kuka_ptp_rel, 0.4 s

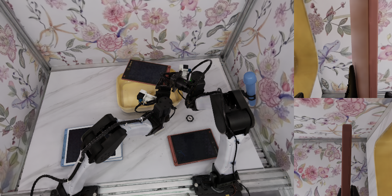R joints 8 115 56 59 -43 92, 486 -126 178, 65 76 -2, -3 0 -100, 5. L joints -56 133 85 44 -51 -90, 434 -113 161, 100 -8 -3, 3 -5 100, 83. Camera -84 -14 847, 55 -3 -84, -8 -100 -2

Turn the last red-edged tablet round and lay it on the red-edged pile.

R: GRIP(0.0)
L: PTP_REL {A1 -0.13, A2 0.39, A3 0.36, A4 -0.27, A5 -0.31, A6 -0.11}
L: GRIP(83.8)
